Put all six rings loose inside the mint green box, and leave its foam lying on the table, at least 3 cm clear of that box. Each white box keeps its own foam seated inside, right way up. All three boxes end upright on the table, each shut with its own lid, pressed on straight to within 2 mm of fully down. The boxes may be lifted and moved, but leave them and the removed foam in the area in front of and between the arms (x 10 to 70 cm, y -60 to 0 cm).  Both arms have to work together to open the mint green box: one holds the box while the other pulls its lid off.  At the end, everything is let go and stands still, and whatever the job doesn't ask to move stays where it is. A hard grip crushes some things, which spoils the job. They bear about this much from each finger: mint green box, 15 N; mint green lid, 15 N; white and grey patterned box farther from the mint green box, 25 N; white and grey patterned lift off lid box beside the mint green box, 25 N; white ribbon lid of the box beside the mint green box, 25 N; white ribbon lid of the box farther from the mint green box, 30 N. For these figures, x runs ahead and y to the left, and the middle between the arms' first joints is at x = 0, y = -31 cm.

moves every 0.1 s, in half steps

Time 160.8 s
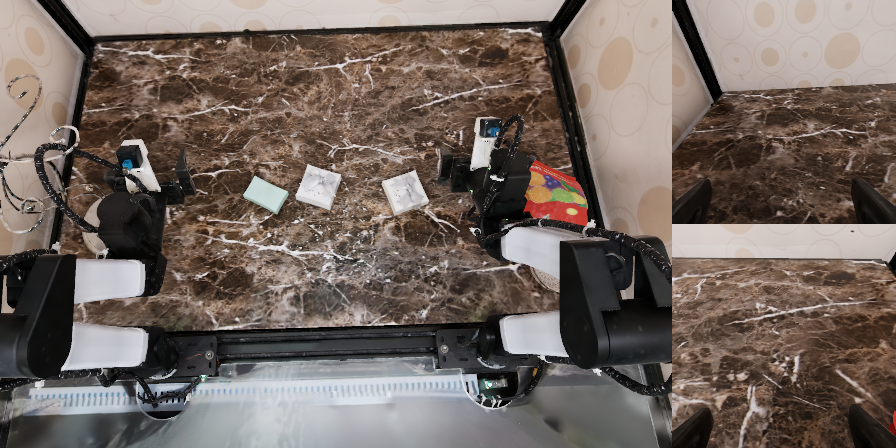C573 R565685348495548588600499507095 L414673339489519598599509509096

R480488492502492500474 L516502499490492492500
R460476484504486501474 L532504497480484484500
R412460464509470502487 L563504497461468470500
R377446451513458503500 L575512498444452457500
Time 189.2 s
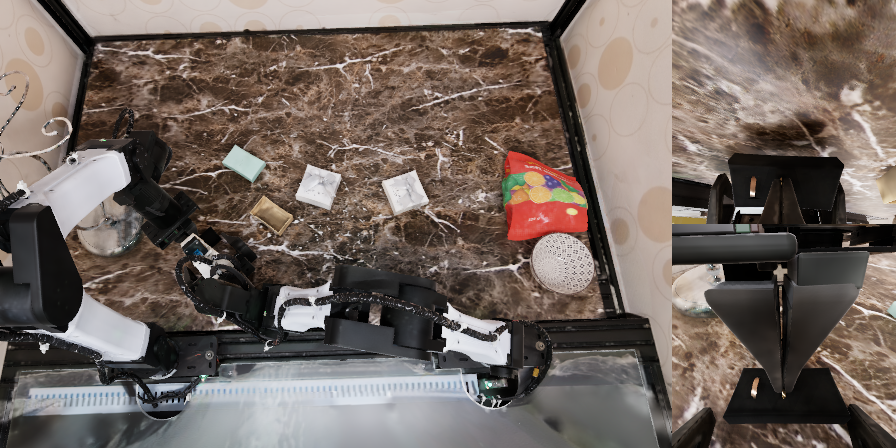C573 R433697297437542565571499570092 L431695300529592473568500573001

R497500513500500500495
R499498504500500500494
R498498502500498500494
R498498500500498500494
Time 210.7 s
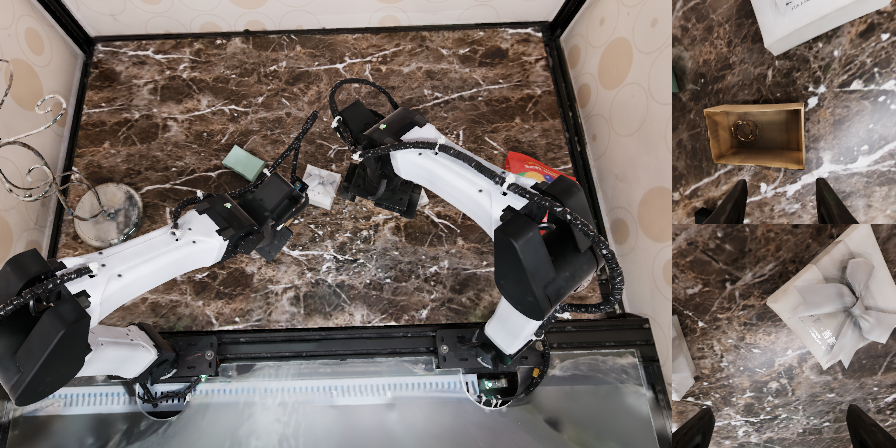C573 R520686317501600499595499468093 L467694305505594533575518437052

L624462487566518406540
L628452497565516404538
L629442501565516404518
R483500508 L620430505559512412500
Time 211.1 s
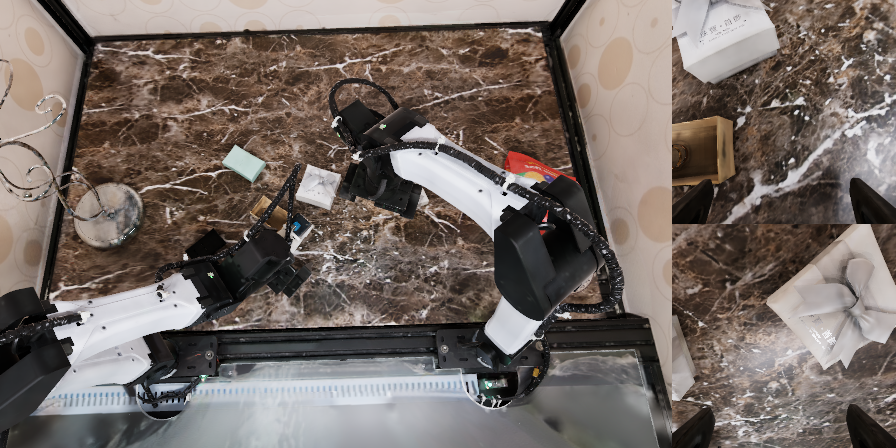C573 R520686317501600499595499468093 L479698297539576551572509431094

R467500515 L607420512556510418500
R430502534 L588418518546504431500
R407518541493502495500 L569420518538502441500
R397532537490502492500 L554420521529498453500
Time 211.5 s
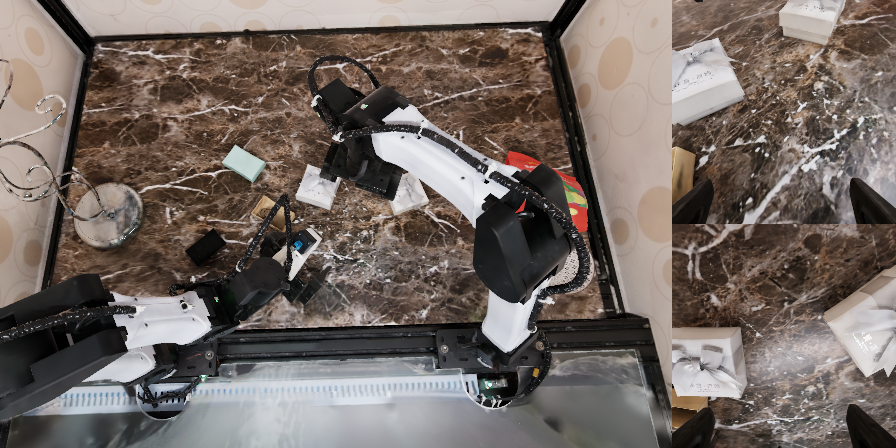C573 R511682325497600504595505468093 L488697296556558559570505428094

R405536527488502490500 L539430520521498463500
R427532514488504490500 L526444517513496473500
R442530508488504490500 L517460511508498482500
R462532496487504488500 L512472508505498487500
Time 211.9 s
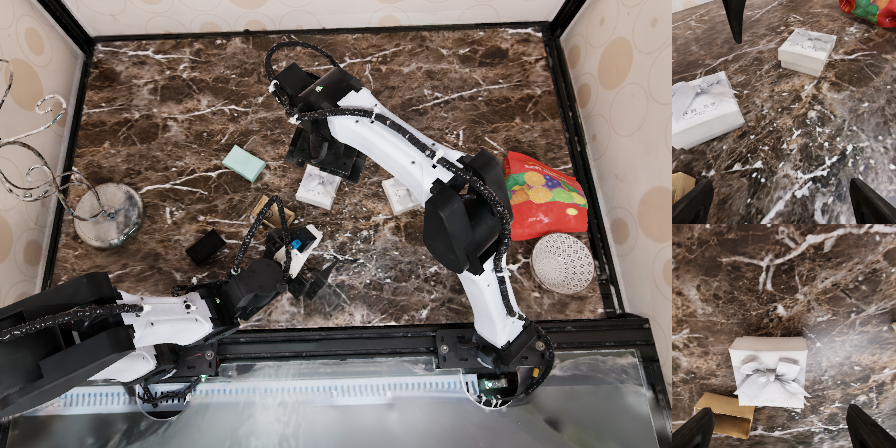C573 R494682334495600505595506469093 L491691298562548563570502429094

R473536489487504488500 L512474508505498487500
R490538482485502489500 L511476506506498489500
R498538480487502488500 L507484505504500491500
R502538479488502490500 L504492501
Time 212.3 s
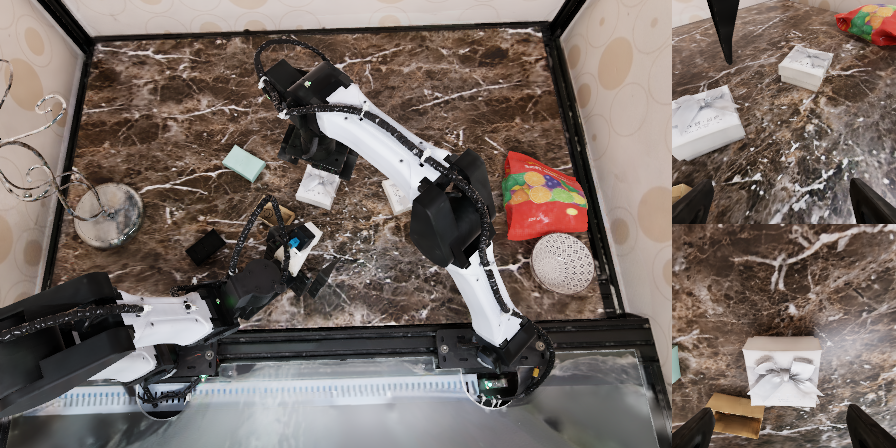C573 R491682335496600504595504468093 L492688299564543564571501429094

R500538480490502490500
R498538482490502492500 L500504498
R498538482490502492500 L498506498
R497534486492500493500 L498506498
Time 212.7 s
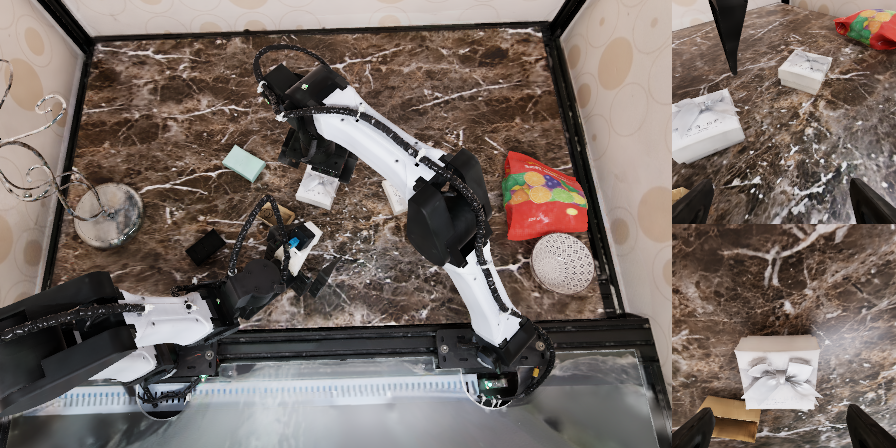C573 R492684334499600502594502467093 L493687299564541565571500430094

R498522490495500495500 L498506498
R499508494 L500504498
hold
hold
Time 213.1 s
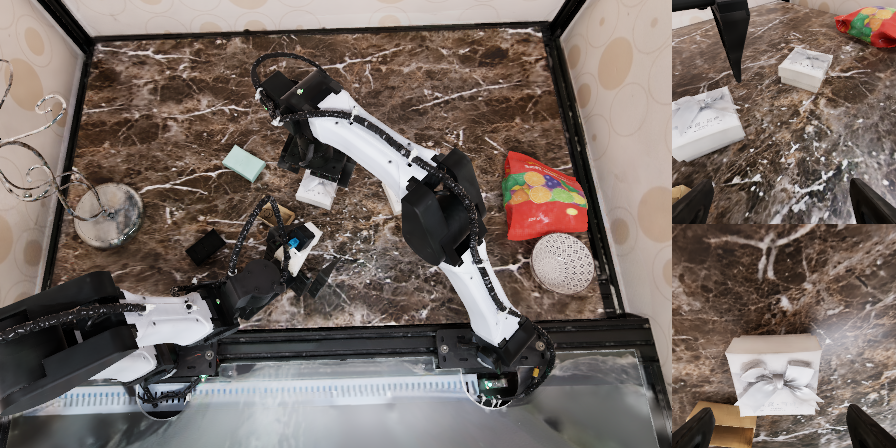C573 R491687332501600499594499467093 L492688299564542564571500430094

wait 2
R494510499500498500500
R485522499500496500500
R485542499
R488560501
R493562504
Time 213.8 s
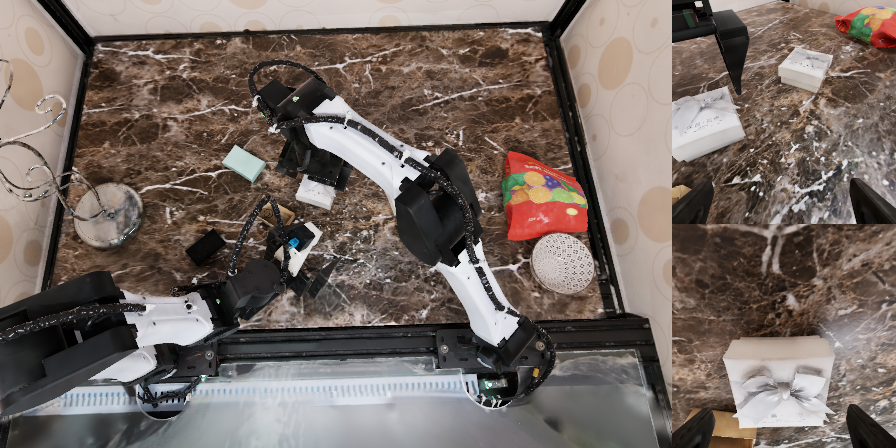C573 R490692331502600498595498468093 L492688299564542564571500430094

R497556505
R495538507
R495522505
R497514505
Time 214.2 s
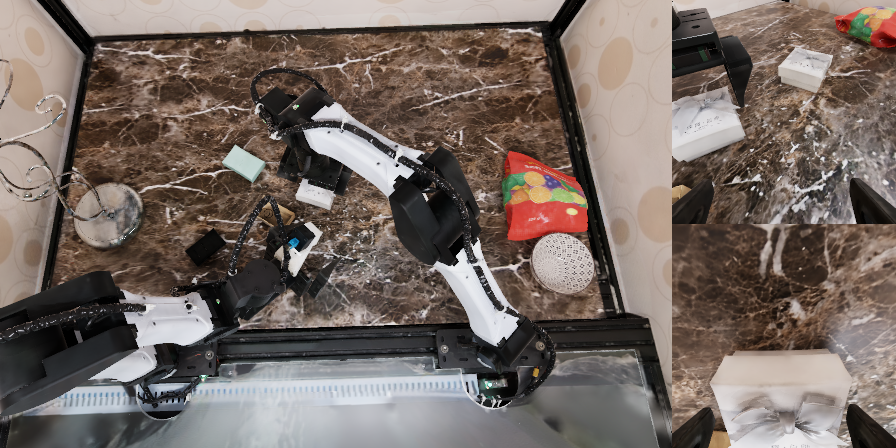C573 R490696332501600499595499468093 L492688299564542564571500429094

R500514502
R502512500500498500495
R504512499500498500495
R504510499500500500494
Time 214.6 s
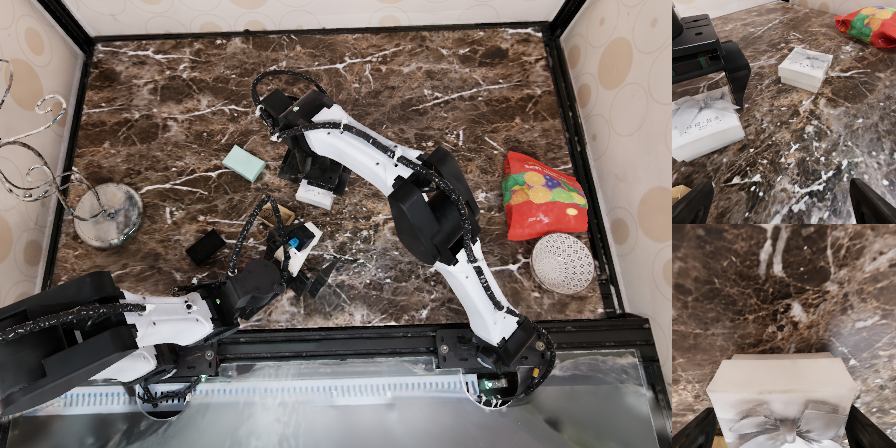C573 R490697332501600499595499468088 L493688299564542564571500429094

R500504502500500500494
R498498502500500502494
R498496502500500502494
R498496502500500502494
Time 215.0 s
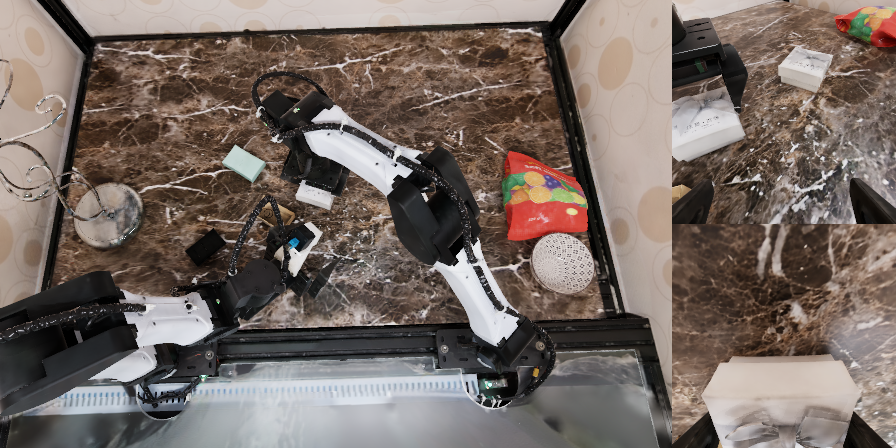C573 R490698332501600499595499468079 L492688299564542564571500429094

R500498502500500500494
R500498502500500500494
R500498502500500500495
hold
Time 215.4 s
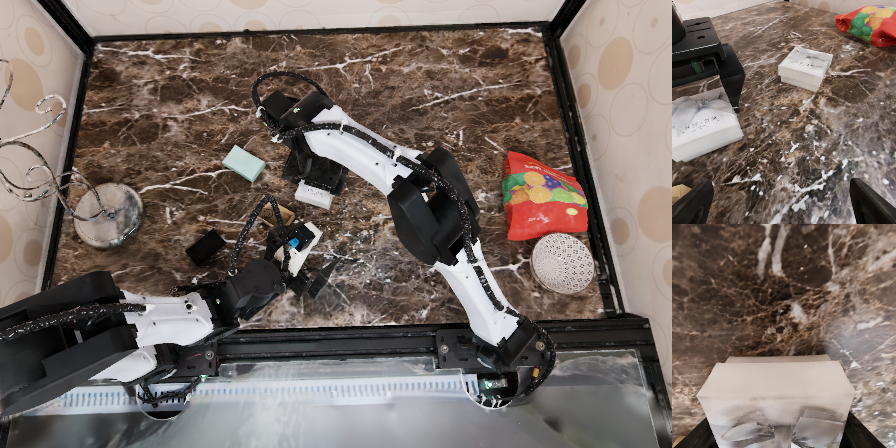C573 R490698332501600499595499468076 L492688299564542564571500429094

hold
R500498502500500500507
R500498500
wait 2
R505478493498502502500
R511460485497506503500
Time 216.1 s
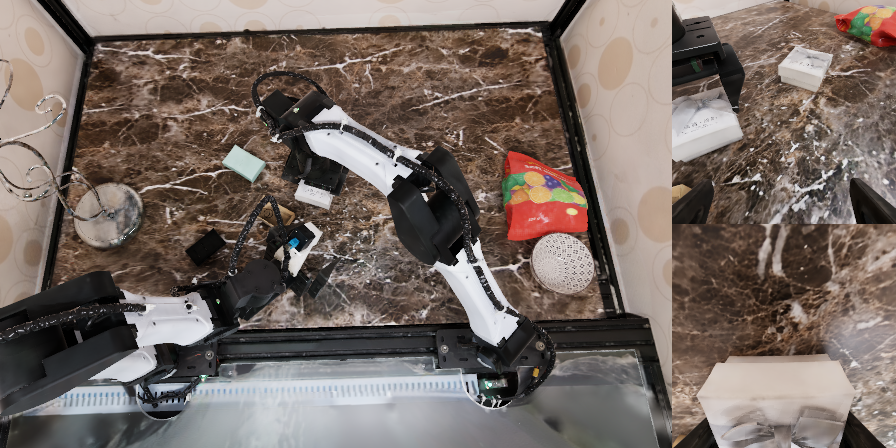C573 R490698332501600499595499468076 L492688299564542564571500429094

R531454454488526509500
R550448428481544514500
R561446411479556517500
R556450420480560521500
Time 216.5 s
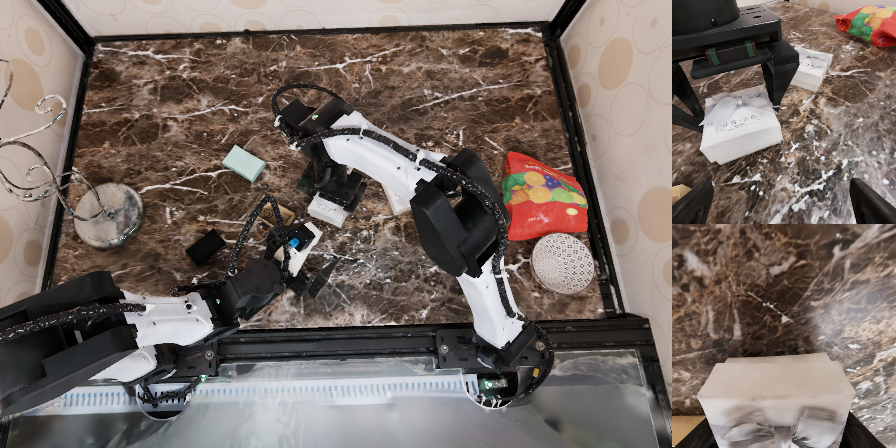C573 R498695321500599489590495457076 L492688299564542564571500429094

R539462436486554521500
R530476442488546521500
R516488460492538518500 L497500497
R508494472493532516500 L492500491
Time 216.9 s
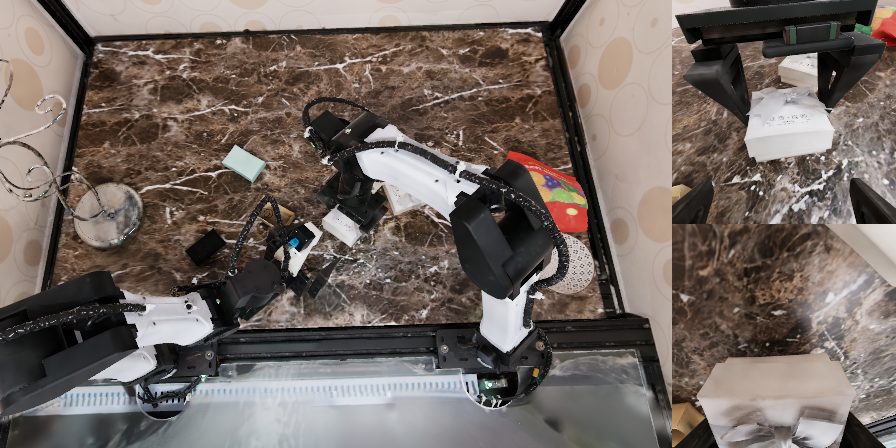C573 R506692311491598482578495438076 L492688299564542564571500429094

R497492488499524513500 L495510497
R495490497500516510500 L500520502
R496484499502510508500 L505518503
R498482498502508508500 L503510503
